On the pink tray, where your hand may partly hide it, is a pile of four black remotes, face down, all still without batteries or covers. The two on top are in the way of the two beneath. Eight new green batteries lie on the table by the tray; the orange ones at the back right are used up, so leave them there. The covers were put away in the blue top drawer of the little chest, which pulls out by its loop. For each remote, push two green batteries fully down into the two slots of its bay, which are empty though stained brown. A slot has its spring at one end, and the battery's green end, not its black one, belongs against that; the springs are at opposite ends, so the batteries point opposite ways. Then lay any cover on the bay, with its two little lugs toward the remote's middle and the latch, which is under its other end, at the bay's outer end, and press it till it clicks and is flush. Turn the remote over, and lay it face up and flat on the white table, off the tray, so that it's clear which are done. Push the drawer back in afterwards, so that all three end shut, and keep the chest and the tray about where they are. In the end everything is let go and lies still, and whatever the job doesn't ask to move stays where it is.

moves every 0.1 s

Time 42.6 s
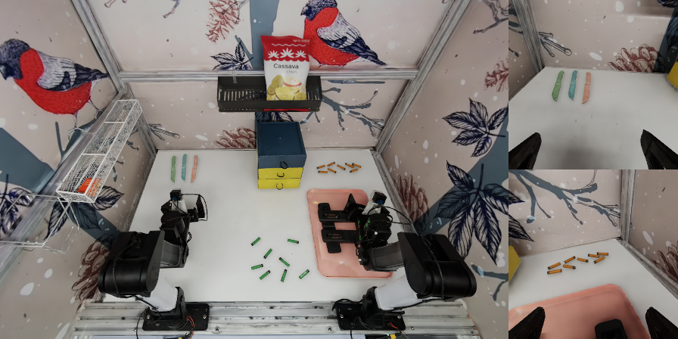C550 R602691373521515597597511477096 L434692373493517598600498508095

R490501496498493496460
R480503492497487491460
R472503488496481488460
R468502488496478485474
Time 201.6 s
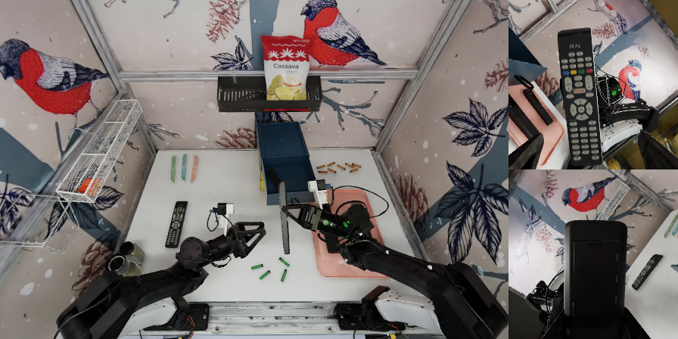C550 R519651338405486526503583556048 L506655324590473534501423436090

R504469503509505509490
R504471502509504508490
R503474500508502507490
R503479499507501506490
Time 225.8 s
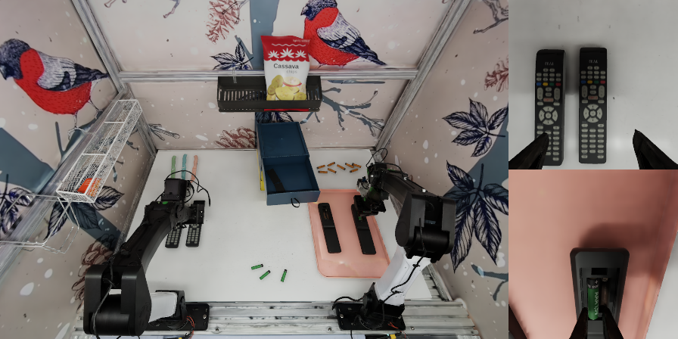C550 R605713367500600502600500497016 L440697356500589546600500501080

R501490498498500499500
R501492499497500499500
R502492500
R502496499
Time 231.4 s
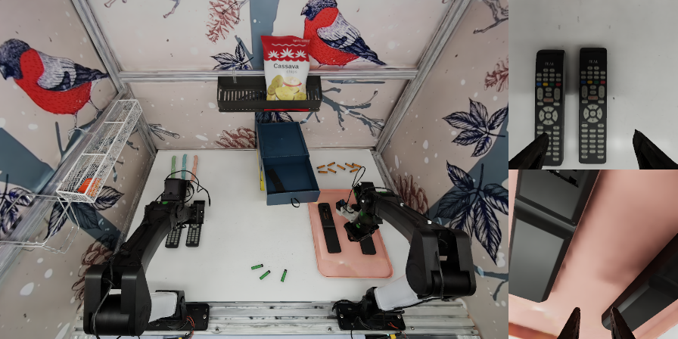C550 R590711341500600500587500550030 L440697356500589546600500501080

R475500476501479503500
R471500476501478503500
R475502478500481503500
R472500479501481503500
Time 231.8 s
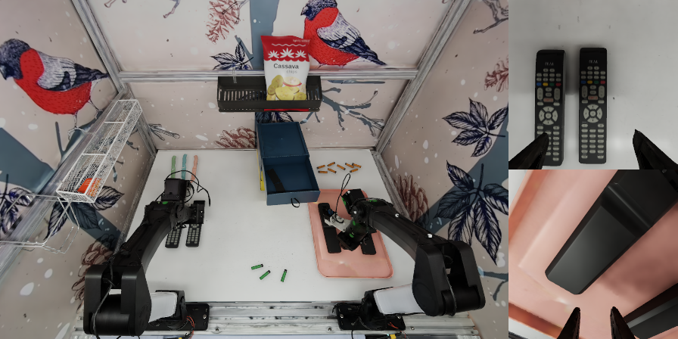C550 R582711335499600501575500566030 L440697356500589546600500501080

R469499480500480503500
R472500480500482503500
R471500480500482503500
R469500477499481503500
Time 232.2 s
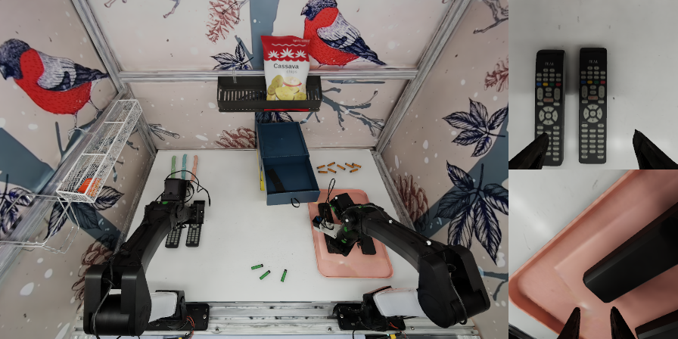C550 R572711330498600502560500580030 L440697356500589546600500501080

R473500480499483502500
R471500479499482502500
R470500478499482502500
R474500480499484502500
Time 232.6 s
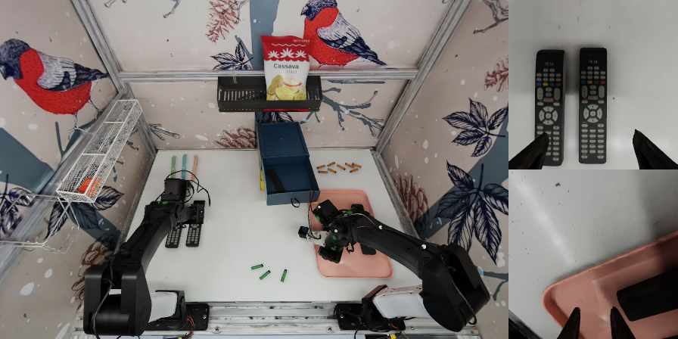C550 R561710325497600502541500591030 L440697356500589546600500501080

R473500481499484502500
R470500481499483502500
R473500484499485502500
R469499487499484502500
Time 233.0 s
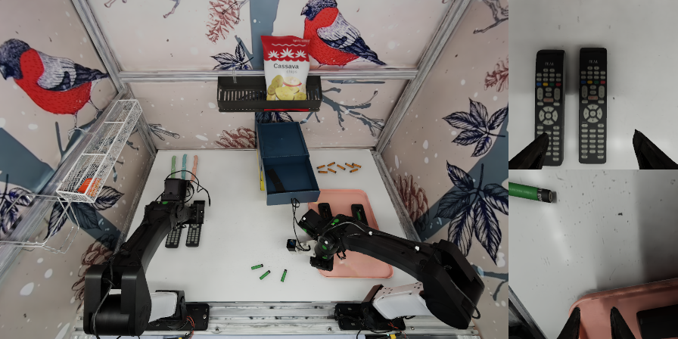C550 R553711319497600500523500597030 L440697356500589546600500501080

R465497489499483503500
R469497491500485503500
R466498492500483503500
R463498493500481503500
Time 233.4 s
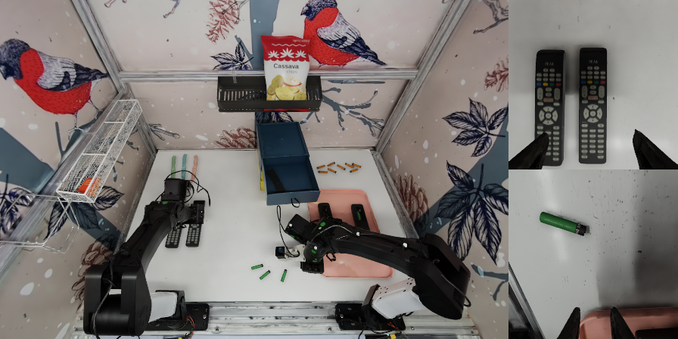C550 R543710316497600500507501600030 L440697356500589546600500501080

R467498495500483503500
R465498497500481504500
R463497497499479503500
R467497497499481503500
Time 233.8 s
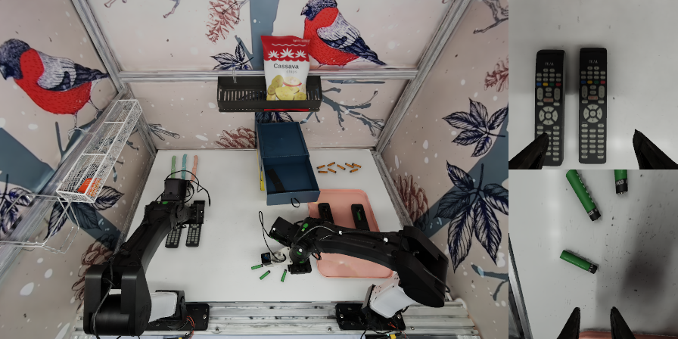C550 R531710315495600500488499599030 L440697356500589546600500501080

R466498495499480502500
R465498495499478502500
R470498495498481502500
R471502493498480501500
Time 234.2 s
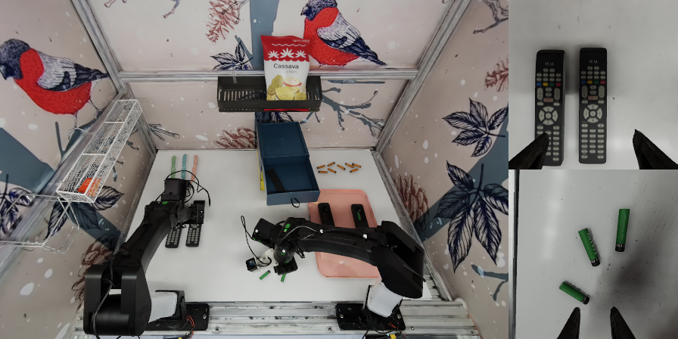C550 R519709315493600500470498595030 L440697356500589546600500501080

R475504491498480501500
R474505490498480501500
R478507489498482501500
R484507490498485501500
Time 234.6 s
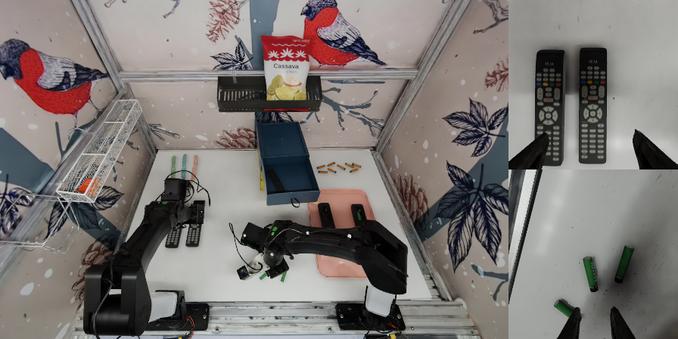C550 R512711313494600499454498589030 L440697356500589546600500501080

R487507491498487501500
R489507492498489501500
R489506493498491502500
R489505493498492502500
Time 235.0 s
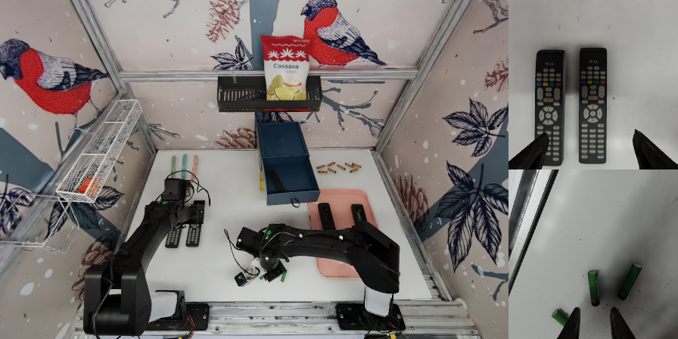C550 R510714311495600498447499585030 L440697356500589546600500501080

R489505494498492502500
R488504494498492502500
R490504494498493502500
R493503495498495502500
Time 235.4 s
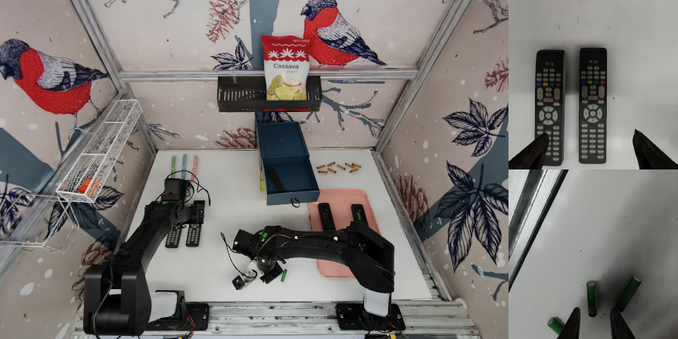C550 R507715310495600498442499582030 L440697356500589546600500501080

R495501496498496502500
R496501496498497502500
R497501496498497502500
R497501496497497502500
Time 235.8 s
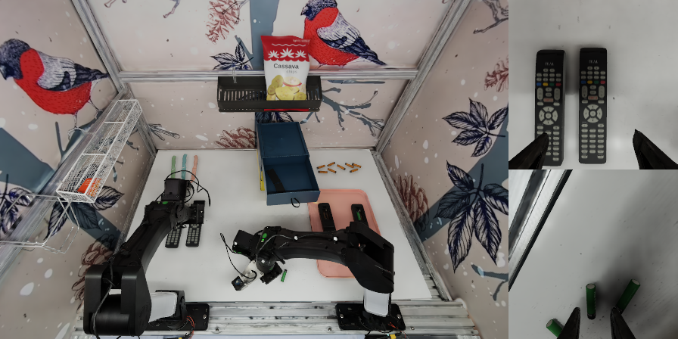C550 R506715310494600498441498581030 L440697356500589546600500501080

R498501497498498501500
R499501498
hold
hold
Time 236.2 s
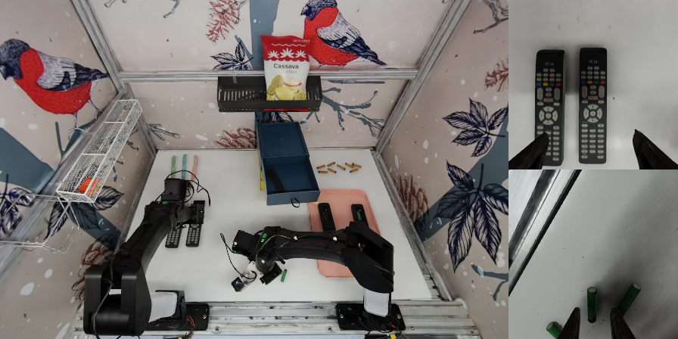C550 R506715309493600496440499580030 L440697356500589546600500501080

hold
R501503499
R502506499499499500500
R502509498
R504512497499498499500
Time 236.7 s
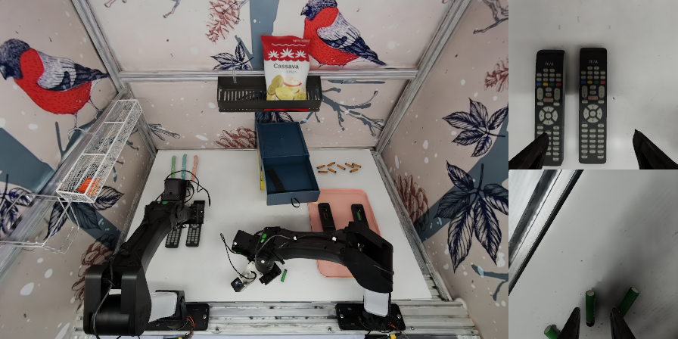C550 R505716309492600496439499579030 L440697356500589546600500501080

R506514498
R505514498
R504512499
R503511499
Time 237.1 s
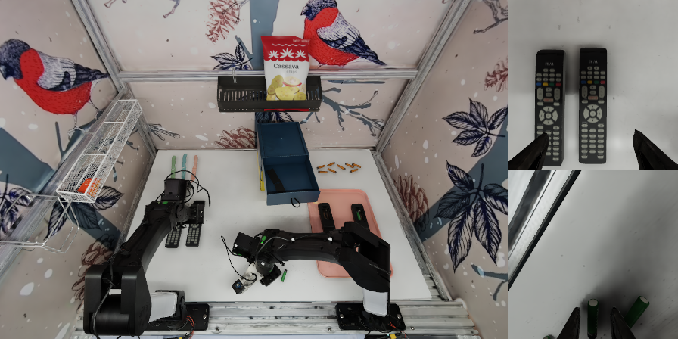C550 R506719309493600495438499579030 L440697356500589546600500501080

R503511499
R504509499
R505507499
R505505499
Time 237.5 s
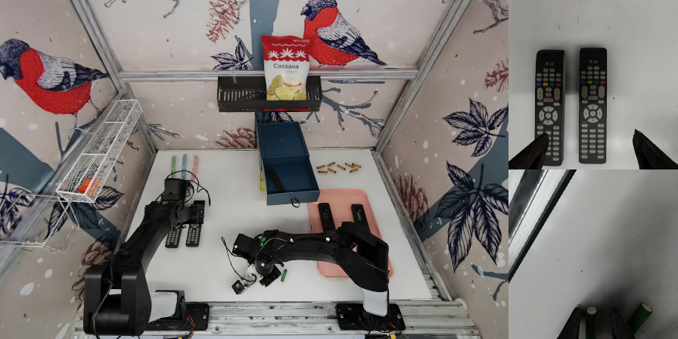C550 R505721309492600495438499579030 L440697356500589546600500501080

R505504499
R505504499
R505504499
R505503499
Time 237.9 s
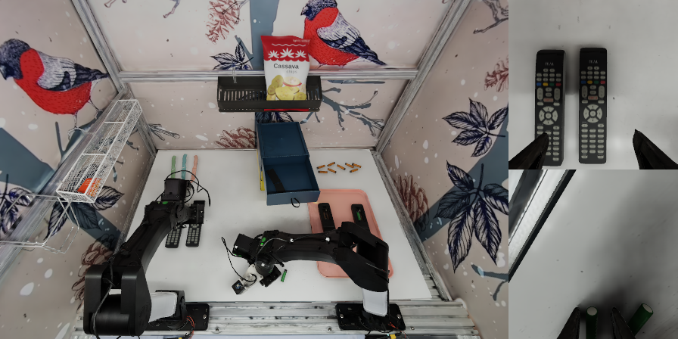C550 R505721309492600495438499579030 L440697356500589546600500501080

R505503499
R505503499
R505503499499501498470
R505503499499501498470
R504500500500501498488
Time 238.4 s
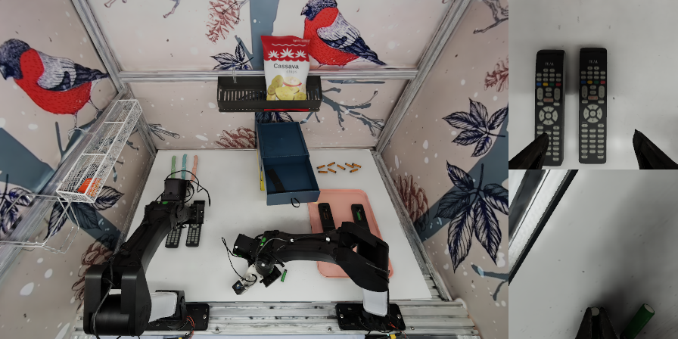C550 R506721309492600495438499579009 L440697356500589546600500501080

R503500500500501499492
R503500500500501499492
R503500500500501499492
R503490500500502499492
R503480500500504499492
R505463501500507500492
R505447503501510501492
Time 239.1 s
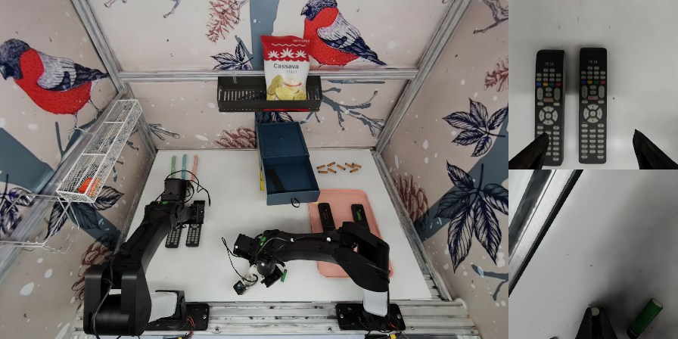C550 R508719308495600494440502580009 L440697356500589546600500501080

R512446509503516504492
R522454513503521505492
R537473515503524504492
R546488517502527502492
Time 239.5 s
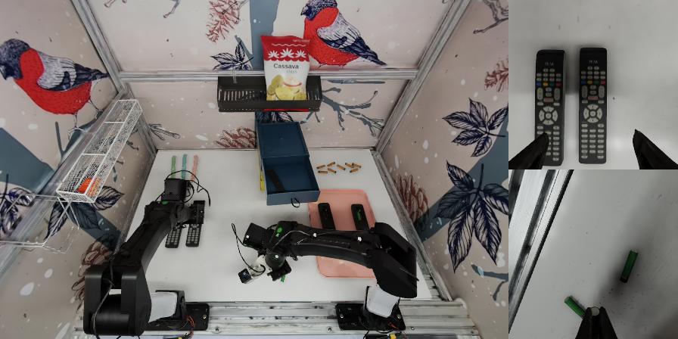C550 R515708310490599496455499589009 L440697356500589546600500501080

R534494514502521502492
R529493517504521504492
R527492520506522506492
R524492518506520505492
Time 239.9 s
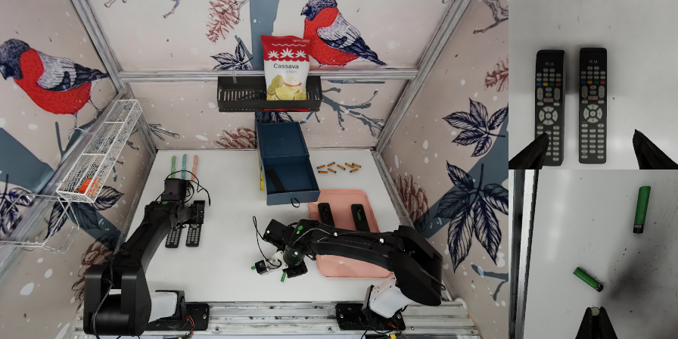C550 R528709313490599498474500597009 L440697356500589546600500501080

R525490521506521506492
R526492522506522506492
R524493519506519505492
R526493520506520505492
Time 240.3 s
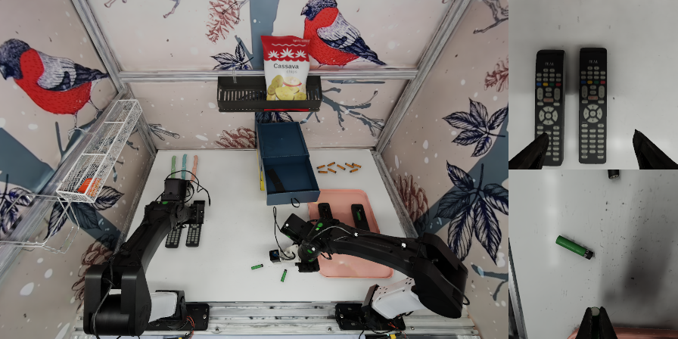C550 R538709317488599502494497600009 L440697356500589546600500501080

R528493523507522506492
R524494520506519505492
R527493522506520505492
R527493524506521505492
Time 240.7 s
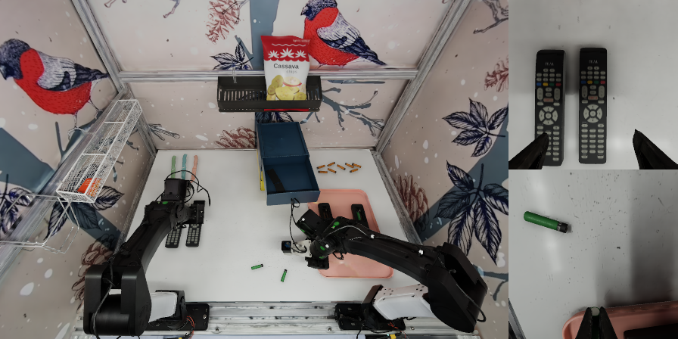C550 R548709321486599507514495599009 L440697356500589546600500501080

R525494521506518505492
R526494522506519505492
R528494523506520505492
R524494521506517505492
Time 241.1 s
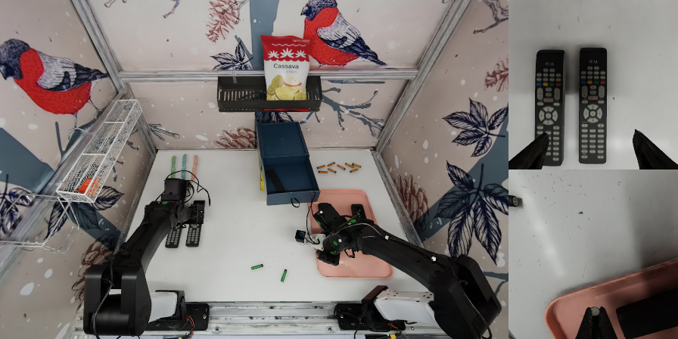C550 R559710327486598511534494594009 L440697356500589546600500501080

R526494521506518505492
R527494522506519505492
R524494521506516505492
R525494523506517504492
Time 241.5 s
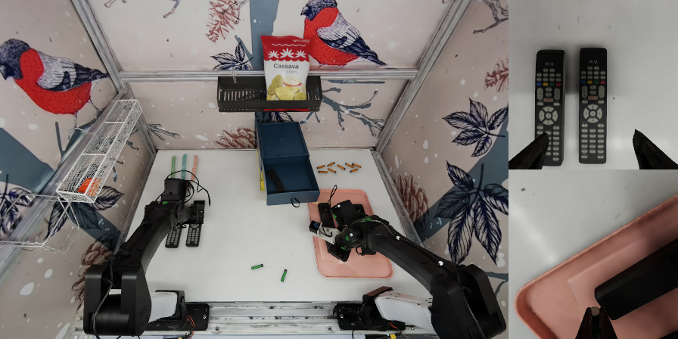C550 R569711331487598515553494585009 L440697356500589546600500501080

R527493525507518505492
R523493523506515504492
R524493527507516504492
R524492531506518504492
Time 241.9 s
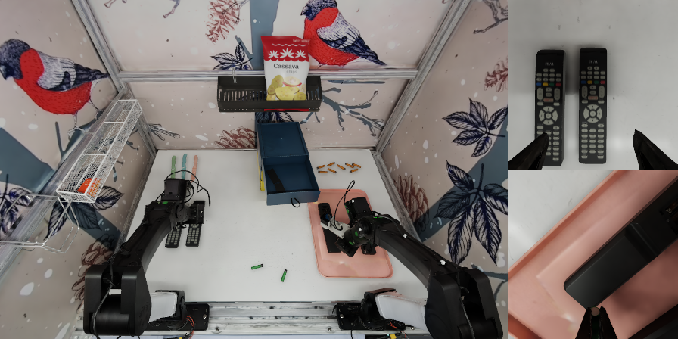C550 R577711336487597519568494573009 L440697356500589546600500501080

R520492529506515504492
R520488536507517503492
R520483544509519504492
R517483542509517503492
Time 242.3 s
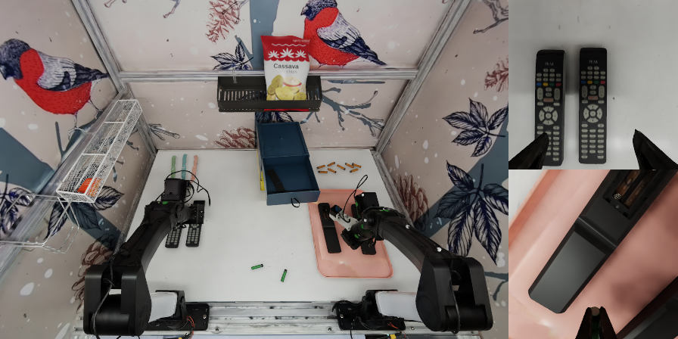C550 R584711343488597521580496560009 L440697356500589546600500501080

R520483544509519503492
R521483545508521503492
R519484541508519503492
R522483544508521502492
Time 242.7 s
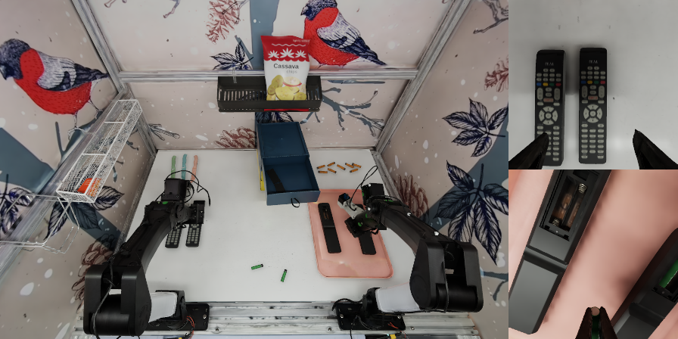C550 R590710352490596525589497545009 L440697356500589546600500501080

R524482544508522502492
R522483540507520502492
R524483541508521501492
R523484538507520501492
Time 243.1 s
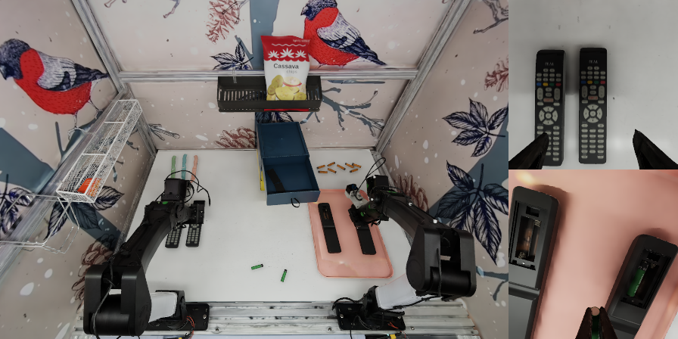C550 R595709361492596528596499529009 L440697356500589546600500501080

R524485538507520501492
R520486531507516499492
R519489525507514499492
R519491523506513499492
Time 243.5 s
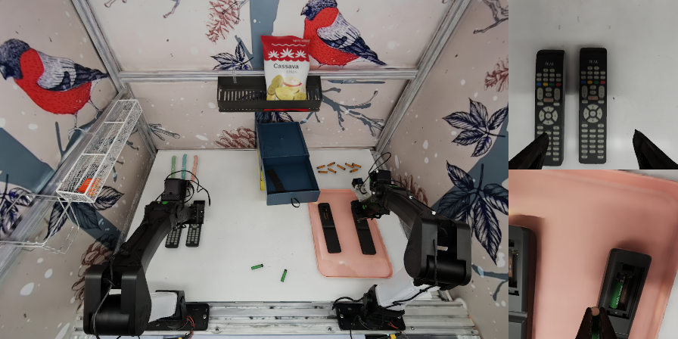C550 R599709366494595530599501516009 L440697356500589546600500501080

R520493523506513498492
R519492523507512498492
R517491522507510498492
R517490522507509498492
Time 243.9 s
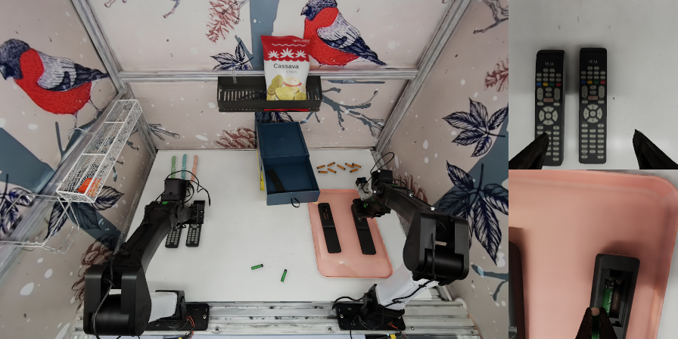C550 R602711369496595530600502508009 L440697356500589546600500501080

R517490522507509498492
R517490521507509497492
R516489520507508497492
R514488518507506497492
